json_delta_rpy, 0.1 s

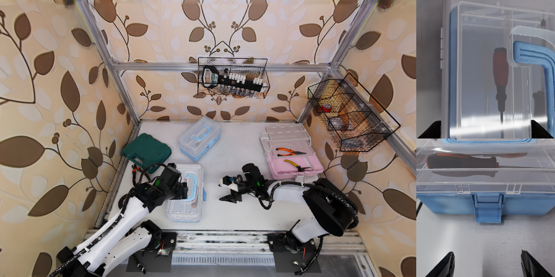R 199 0 76, 0 88 -48, 100 -1 -2, 62. L 187 203 128, 46 -18 -87, -3 -98 19, 77. Camera -130 60 882, 64 1 -77, 1 -100 0

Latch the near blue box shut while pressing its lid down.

{"right": {"position": {"x": -0.1, "y": -0.4, "z": 0.1}, "grip": 0.67}, "left": {"grip": 0.68}}
